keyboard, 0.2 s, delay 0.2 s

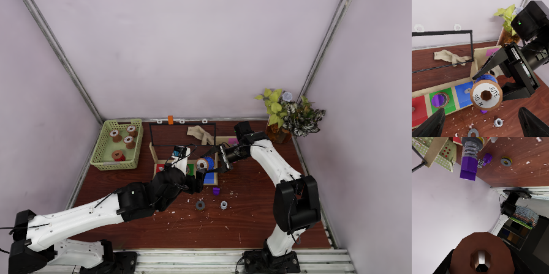R -4 660 408, -92 38 -14, 33 48 -81, 53. L -52 600 353, 43 43 79, 90 -18 -39, 85. Camera 900, -1 77 63, 100 1 0

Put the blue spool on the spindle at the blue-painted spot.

R> w1 x41
